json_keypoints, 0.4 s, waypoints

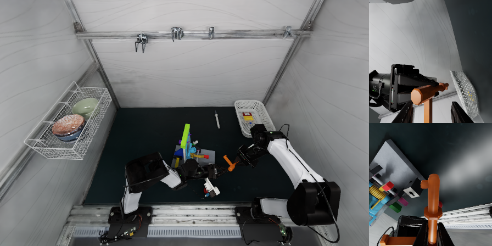R 204 -218 148, 1 47 -88, -72 -61 -33, 9. L 168 -149 140, 11 -99 -4, 37 8 -92, 47. Camera -134 37 862, 65 1 -76, 0 -100 -1
{"right": {"points": [203.2, -274.2, 253.9, 214.4, -208.8, 152.9, 193.4, -226.6, 143.3]}, "left": {"points": [154.4, -30.2, 145.2, 180.4, -146.6, 109.2, 155.4, -152.1, 171.3]}}

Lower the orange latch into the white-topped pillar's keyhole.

{"right": {"points": [203.2, -274.2, 253.9, 211.1, -211.6, 151.4, 196.7, -223.8, 144.7]}, "left": {"points": [160.4, -47.8, 143.0, 187.7, -164.1, 107.4, 162.2, -169.6, 169.6]}}
